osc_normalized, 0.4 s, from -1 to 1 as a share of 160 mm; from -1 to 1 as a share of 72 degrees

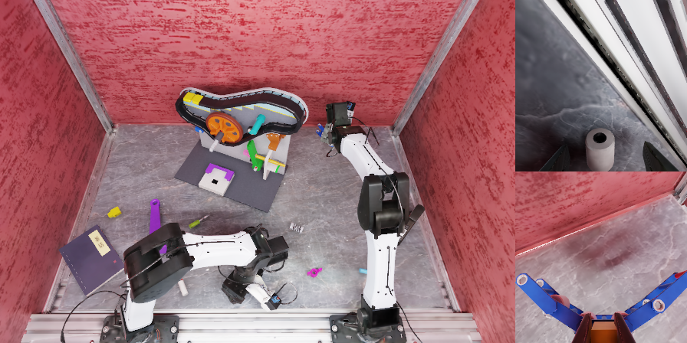R 595 -294 133, 64 -29 -71, -40 -92 1, 18. L 96 44 26, -22 16 -96, -78 57 27, 60. Camera -132 21 962, 57 -3 -82, -1 -100 3

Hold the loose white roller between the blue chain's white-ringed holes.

[0.000, 0.000, 0.000, 0.000, 0.000, 0.000, 1.00, -0.001, -0.003, -0.001, 0.000, 0.000, 0.000, -0.34]
